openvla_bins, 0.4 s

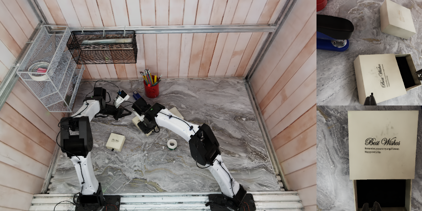R -62 114 1011, -18 34 92, 74 -57 36, 7. L -160 42 1041, 81 17 57, 47 40 -79, 0. Camera 968, -2 -56 -83

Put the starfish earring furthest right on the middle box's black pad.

128 131 135 128 128 128 13 128 128 128 128 128 128 0
